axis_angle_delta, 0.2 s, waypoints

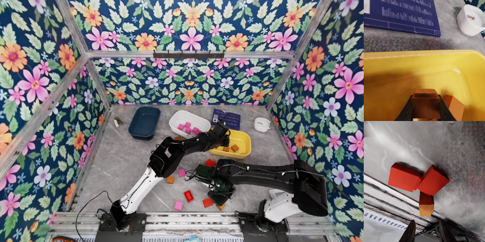R 76 -123 68, -13 -11 -99, 65 -76 0, 32. L 420 -207 43, 49 -58 -65, -39 -81 44, 31. Camera -152 50 875, 65 0 -76, 0 -100 0

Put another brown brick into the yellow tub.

right position: 0.0 0.0 0.0; rotation: -0.90 0.42 -0.16 0.1; gripper: 3.1
left position: -0.2 -1.0 0.5; rotation: -0.61 -0.60 -0.51 2.7; gripper: 0.0
